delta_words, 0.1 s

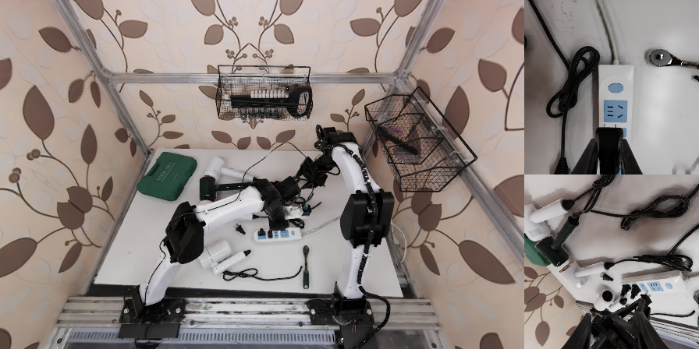R 132 680 512, -55 84 3, 71 48 -52, 40. L 69 781 392, 27 96 4, 9 2 -100, 20. Camera 878, -1 78 63, 100 1 0

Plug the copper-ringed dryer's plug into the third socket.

R right 16 up 4 away 3 tipaway 7 ccw 3 tipright 4 open 1 L left 22 down 15 near 6 tipnear 2 tipleft 6 close 20
